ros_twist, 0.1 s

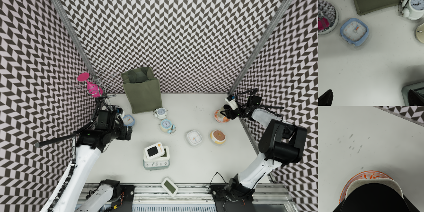R 463 -392 108, 63 35 -70, 52 -85 4, 52. L 264 267 210, 55 -8 -83, -15 -99 0, 92. Camera -42 65 794, 63 1 -78, 0 -100 -1

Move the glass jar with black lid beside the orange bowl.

right_twist: {linear: {x: 0.000, y: 0.000, z: 0.000}, angular: {x: 0.00, y: 0.00, z: 0.00}}
right_gripper: {position: 0.039}
left_twist: {linear: {x: 0.000, y: 0.000, z: 0.000}, angular: {x: 0.00, y: 0.00, z: 0.00}}
left_gripper: {position: 0.093}
